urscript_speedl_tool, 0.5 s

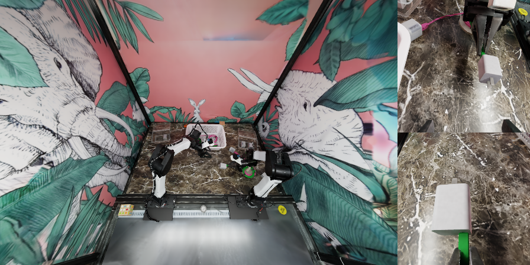R 251 839 353, -88 47 2, 11 15 98, 8. L 96 767 420, 82 55 -18, -4 -26 -97, 62. Camera 900, 1 77 63, 100 -2 0

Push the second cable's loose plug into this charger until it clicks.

speedl(in_tool([-0.025, -0.043, 0.018, 0.02, -0.13, -0.26]), a=5) # right
rq_move(255) # right
speedl(in_tool([-0.012, -0.050, -0.119, 0.28, -0.08, -0.33]), a=5) # left
rq_move(88) # left
